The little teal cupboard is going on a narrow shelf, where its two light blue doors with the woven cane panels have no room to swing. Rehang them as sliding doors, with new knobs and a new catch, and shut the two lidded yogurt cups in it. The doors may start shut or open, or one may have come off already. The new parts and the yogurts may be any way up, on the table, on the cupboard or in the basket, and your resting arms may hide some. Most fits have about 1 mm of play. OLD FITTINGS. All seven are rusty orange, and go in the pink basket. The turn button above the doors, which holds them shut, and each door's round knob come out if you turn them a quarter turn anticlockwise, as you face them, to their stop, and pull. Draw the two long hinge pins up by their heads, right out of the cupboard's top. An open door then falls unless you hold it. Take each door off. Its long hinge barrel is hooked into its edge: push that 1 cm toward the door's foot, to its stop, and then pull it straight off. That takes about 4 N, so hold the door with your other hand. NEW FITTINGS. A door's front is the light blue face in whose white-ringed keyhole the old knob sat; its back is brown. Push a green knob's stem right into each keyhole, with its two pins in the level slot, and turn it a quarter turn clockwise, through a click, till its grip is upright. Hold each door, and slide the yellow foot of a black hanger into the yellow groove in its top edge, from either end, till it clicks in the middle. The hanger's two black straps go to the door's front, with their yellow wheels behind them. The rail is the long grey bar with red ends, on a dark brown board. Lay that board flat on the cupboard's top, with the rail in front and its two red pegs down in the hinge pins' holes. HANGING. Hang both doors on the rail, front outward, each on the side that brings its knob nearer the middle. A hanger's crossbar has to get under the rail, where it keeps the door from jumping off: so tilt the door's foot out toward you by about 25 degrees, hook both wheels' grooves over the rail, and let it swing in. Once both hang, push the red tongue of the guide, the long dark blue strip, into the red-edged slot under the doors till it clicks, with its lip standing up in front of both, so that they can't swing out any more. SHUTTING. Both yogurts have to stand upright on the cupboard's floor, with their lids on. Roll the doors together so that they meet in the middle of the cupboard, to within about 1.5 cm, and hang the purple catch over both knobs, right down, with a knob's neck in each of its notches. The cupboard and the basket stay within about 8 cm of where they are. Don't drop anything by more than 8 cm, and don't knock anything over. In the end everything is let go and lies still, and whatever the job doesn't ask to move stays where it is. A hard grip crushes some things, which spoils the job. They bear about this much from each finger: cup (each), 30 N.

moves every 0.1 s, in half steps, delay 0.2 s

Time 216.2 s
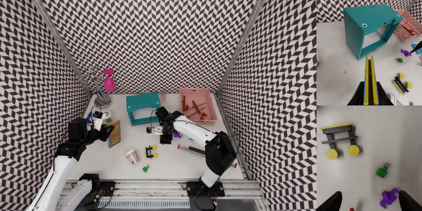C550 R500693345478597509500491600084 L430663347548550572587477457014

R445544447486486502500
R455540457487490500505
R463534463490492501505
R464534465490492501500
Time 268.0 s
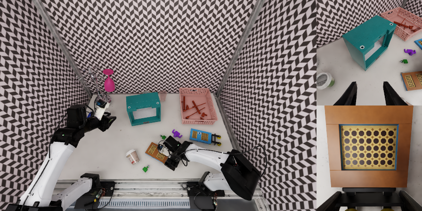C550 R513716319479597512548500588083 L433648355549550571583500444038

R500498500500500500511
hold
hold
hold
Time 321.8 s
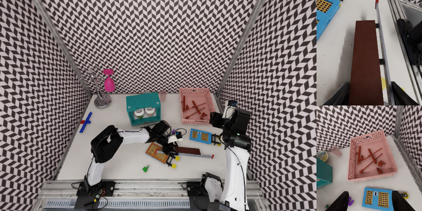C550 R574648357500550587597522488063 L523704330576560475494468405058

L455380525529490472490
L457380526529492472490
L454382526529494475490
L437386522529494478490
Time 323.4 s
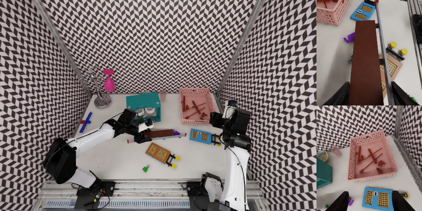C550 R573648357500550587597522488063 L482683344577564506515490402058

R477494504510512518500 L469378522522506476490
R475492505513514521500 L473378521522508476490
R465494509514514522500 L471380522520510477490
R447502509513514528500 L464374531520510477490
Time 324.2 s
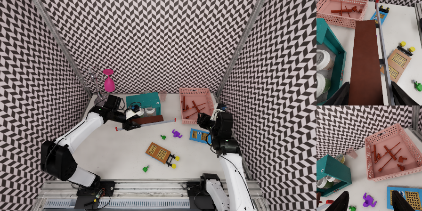C550 R557651359491543590590542489063 L466667357577562514519498402058

R462494508515514524500 L482406537513508481490
R468490512516516525500 L490408538514508480490
R465488511516516528500 L500412540513508481490
R451492510518514530500 L500410555513508481490
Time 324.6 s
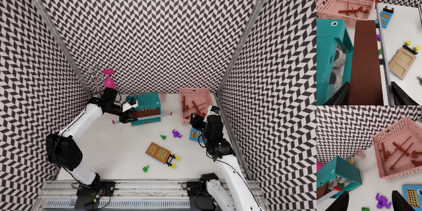C550 R547654359487539591584553489063 L461663367577562514520498402058

R461490510515514527500 L499416548514506480490
R461494513515516530500 L502428551514506480490
R452492515517516533500 L509438550512508480490
R444496511517512535500 L517440557514508480490
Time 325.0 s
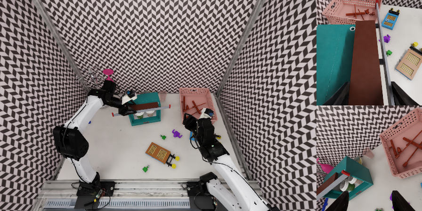C550 R538655360484532593577564491063 L459660377577562516520500402058

R438496511518512537500 L516454544514508480490
R439490512519516541500 L514464525512506480490
R441486511518514540500 L513468515511506482490
R442486512519516541500 L510466512513504484490
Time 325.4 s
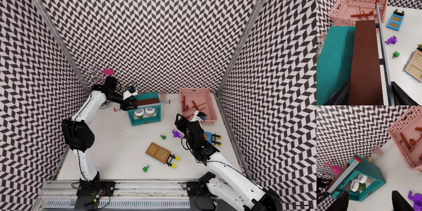C550 R525658360480526594567574494063 L460661387578561515519500402058

R442484512519516544500 L509462508512504487490
R444486511519514541500 L507454502512504487490
R440488509518514543500 L506452500512502487490
R440488509519514544500 L506450500512502487490
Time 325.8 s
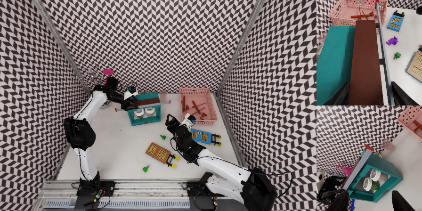C550 R512660361477517596553585498063 L460663389579559514518500402058

R441488508518512543500 L506450500512502487490
R441490508517512541500 L506452500511502488490
R440486509515510540500 L506454500511502488490
R438484511514510538500 L504458499511502491490
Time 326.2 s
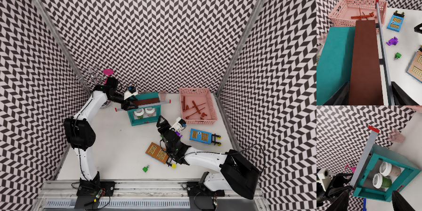C550 R499665362477509597540592501063 L460663389580559515518500402058

R458476509512508532500 L504462499510502494490
R468476509511508528500 L503466497509502495490
R474482509508508522500 L503472495507502496490
R468492509507506518500 L502482493
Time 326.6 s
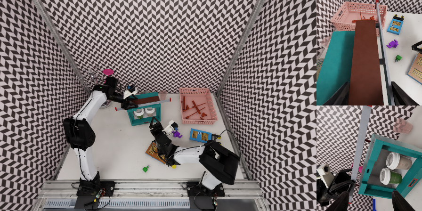C550 R490667362478502597527596504063 L461661390582555516518502402058

R468500506505504512500 L502492493
R475498505503504510500 L500502497
R480494507503504510500 L500508497
R481494508504504507500 L500508497
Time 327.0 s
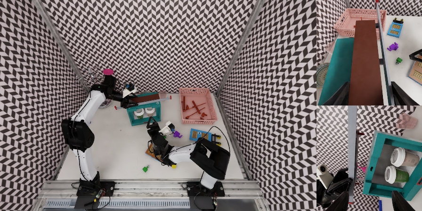C550 R485668362479498598521598506063 L461657389583553517517505402058

R480498507502504506500 L500510497
R481500506502504506500 L500510497
R481500506 L500508500
R487500506 L500508500
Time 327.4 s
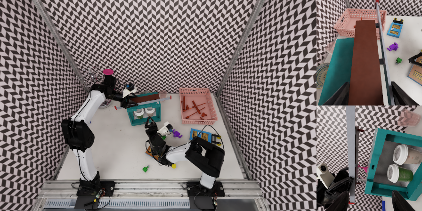C550 R482668363479496598517598507063 L461656389583553517517505402058

R491498505 L500508500
R495496504 L501506502
R495496504 L501506502
R495498504 L500506503
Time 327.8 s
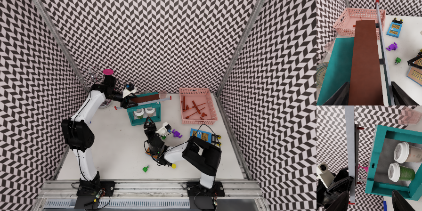C550 R481669363480495598516598508063 L461657389583553517517504402058

R495498504 L500506503
R495500504 L500506503
R497504503 L500506503
R498504501 L500506503
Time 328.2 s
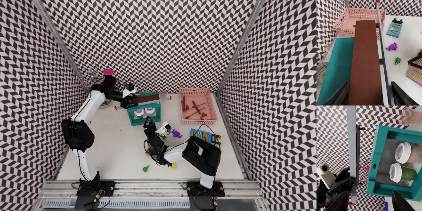C550 R481668363481495598515599508063 L461657389583553517517504402058

R498504501 L500506503
L500504503
L498506501
L498506501
L500504503
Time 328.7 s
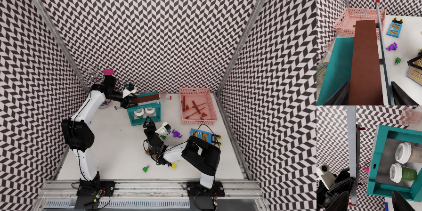C550 R480668364481495598515599508063 L461657389583553517517504402058

L501504502
L498504501
L498504501
L498510501495498504490
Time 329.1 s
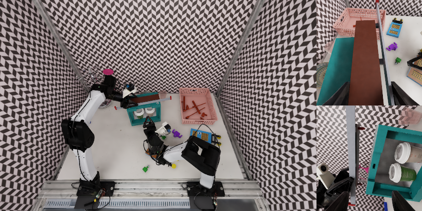C550 R480668364481495598515599508063 L461657389583553517517504402058

L500516500492498506490
L499520498491498508490
L496520501491496511490
L494518500492496509490
L497512500494496508490
L499508498495498504490
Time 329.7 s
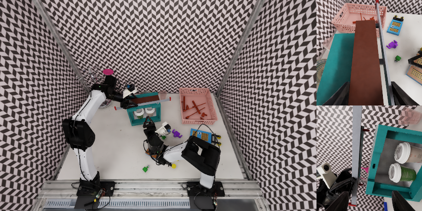C550 R480668364481495598515599508063 L460659389581556516518502402058

L500504497
hold
hold
hold
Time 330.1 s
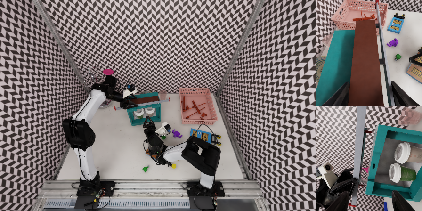C550 R480668364481495598515599508063 L460660389580558516519501402058

L506504498500500503490
L509504498
L509508495503502503490
L507508496
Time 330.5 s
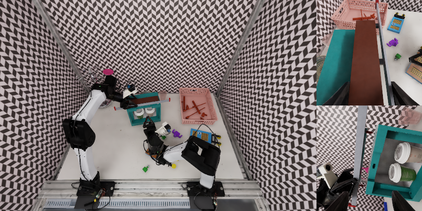C550 R480668364481495598515599508063 L460660389579559516519500402058

L505508496
L502508499
L500508497
L502506496
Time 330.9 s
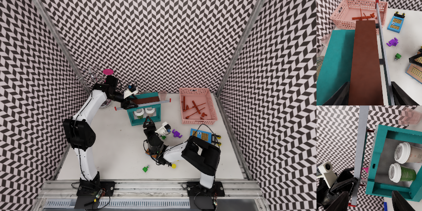C550 R480668364481495598516598508063 L461660389579559516519501402058

L502506496
L502502496
L503496497
L502492499
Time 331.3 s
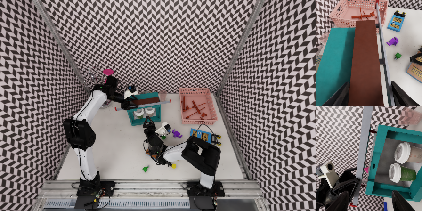C550 R480668364481495598516598508063 L461662389579560515519500402058

L500490497
L500490497
L500490497
L500490497
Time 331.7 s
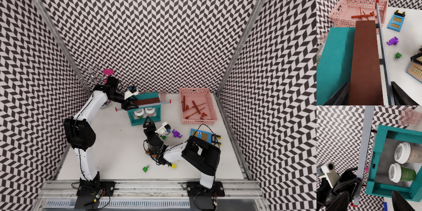C550 R480668364481495598516598508063 L461662389579560515519500402058

L499492498
L499494498503500497490
L499496498505500496490
L497506500
L500510503
L500510506
L498510504
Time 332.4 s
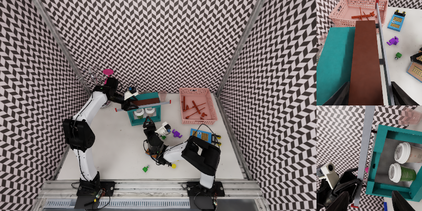C550 R480668364481495598516598508063 L461663388579559516519502402058

L498512501
L498514501
L498512501497500497490
L498504501
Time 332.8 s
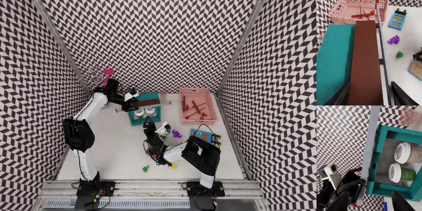C550 R480668364481495598516598508063 L461666388579559516519502402058

L498504501
hold
hold
hold
L498504501
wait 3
L502504499
L503504497
L503504497
L503502497
L502502499499500498518
L503502497499500498518
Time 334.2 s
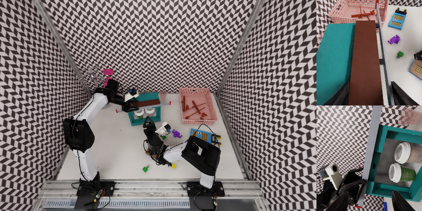C550 R480668364481495598516598508063 L461666388579559517519503402058

L502502499499500498516
L496512501497498505500
L493516501497496508500
L493516501497496508500
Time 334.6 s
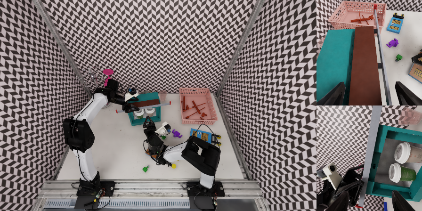C550 R480668364481495598516598508063 L462664388582555515517503401074

L491516502497496508500
L491514502497496508500
L493514501498496507500
L496510501
L496506501
